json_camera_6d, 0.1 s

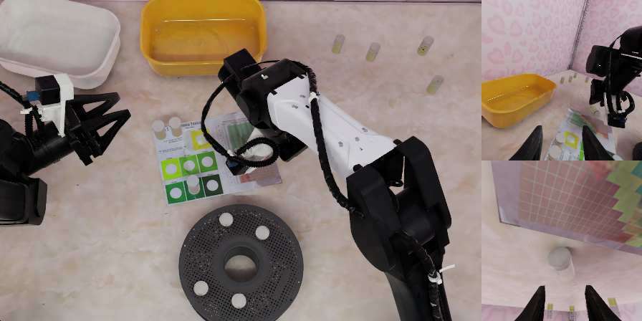R 96 -41 921, 32 17 93, -54 -78 33, 41. L -200 -85 818, 85 -50 19, 52 68 -52, 42. Camera 877, 2 -38 -92
{"right": {"position": [0.096, -0.041, 0.921], "rotation": [-0.779, 0.607, 0.156, -0.539, -0.775, 0.329], "gripper": 0.041}, "left": {"position": [-0.200, -0.085, 0.818], "rotation": [-0.129, -0.538, -0.833, 0.518, 0.680, -0.519], "gripper": 0.042}}

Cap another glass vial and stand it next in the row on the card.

{"right": {"position": [0.093, -0.049, 0.905], "rotation": [-0.763, 0.635, 0.125, -0.584, -0.759, 0.289], "gripper": 0.042}, "left": {"position": [-0.199, -0.085, 0.819], "rotation": [-0.129, -0.538, -0.833, 0.519, 0.679, -0.519], "gripper": 0.042}}
